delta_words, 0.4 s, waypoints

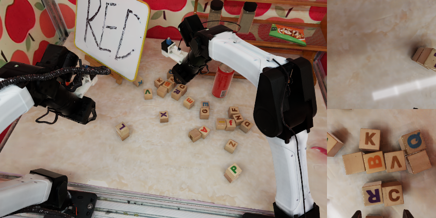R 57 593 548, -28 91 30, 68 -4 74, 40. L -228 549 367, 12 94 31, 93 0 -37, 45. Camera 695, 0 82 57, 100 0 0

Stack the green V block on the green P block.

R left 57 up 24 near 36 tipaway 7 cw 25 tipleft 6 close 1 L open 1
